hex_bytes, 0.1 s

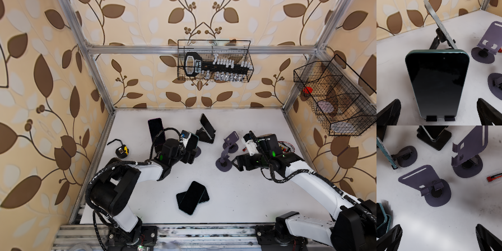R 247 755 444, -40 78 49, 90 22 38, 93. L -2 777 532, 48 46 75, 84 -1 -54, 93. Camera 885, 0 76 65, 100 0 0

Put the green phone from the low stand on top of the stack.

8008008008008008000117F8800853800800800000
